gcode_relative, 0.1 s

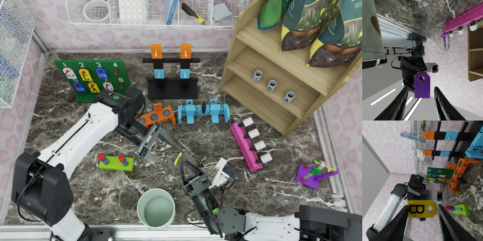R 194 -11 218, 87 48 11, 12 1 -99, 56. L 212 23 223, -47 -82 -32, 84 -53 13, 46. Camera 21 -1 896, 40 -1 -91, 0 -100 1

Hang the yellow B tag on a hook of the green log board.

T1 G91 G1 X0.0 Y0.0 Z0.0 A0.0 B0.0 C0.0 S51.0
T2 G91 G1 X6.0 Y5.4 Z2.3 A-0.2 B-0.3 C0.4 S46.4
